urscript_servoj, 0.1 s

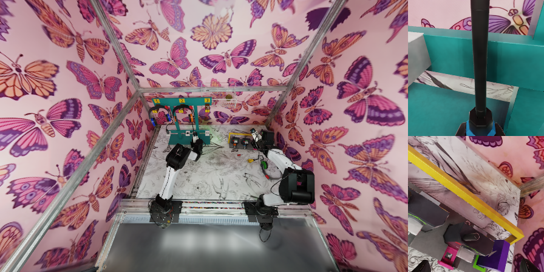R joints -5 87 56 -6 4 -40, 437 -352 161, 79 -13 -60, 28 -79 54, 74. L joints -28 135 69 53 -42 -9, 541 151 52, 95 27 -18, 28 -96 0, 19. Camera -107 35 872, 63 3 -78, 2 -100 -2
servoj([-0.0819, 1.5178, 0.9820, -0.1131, 0.0716, -0.7019]) # right
rq_move(46) # right
servoj([-0.4851, 2.3625, 1.1959, 0.9171, -0.7392, -0.1634]) # left
rq_move(201) # left

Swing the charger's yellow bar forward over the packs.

servoj([-0.1278, 1.6077, 1.1552, -0.3645, 0.0338, -0.9727]) # right
rq_move(239) # left
